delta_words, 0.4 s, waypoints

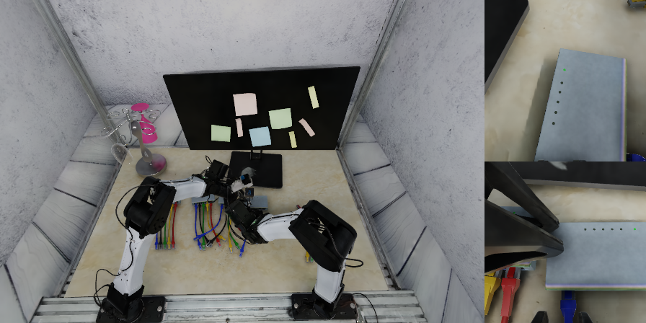R 18 833 477, -1 66 75, 100 3 -1, 17. L 3 838 547, 75 65 11, 17 -4 -98, 14. Camera 877, 0 74 67, 100 1 0

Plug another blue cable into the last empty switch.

R right 65 up 26 near 23 tipnear 1 cw 9 tipright 2 open 1 L right 1 up 31 away 2 tipaway 1 tipright 1
